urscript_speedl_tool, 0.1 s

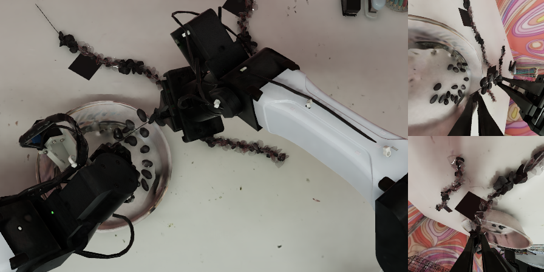R -2 760 317, -47 87 14, 32 32 -89, 10. L -68 756 248, 25 64 72, 58 -70 42, 7. Camera 853, 7 94 35, 100 -7 0

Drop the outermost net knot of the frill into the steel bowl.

speedl(in_tool([0.000, 0.000, 0.000, 0.00, 0.00, 0.00]), a=5) # right
rq_move(255) # right
speedl(in_tool([-0.068, -0.018, -0.008, 0.01, -0.02, -0.02]), a=5) # left
rq_move(255) # left
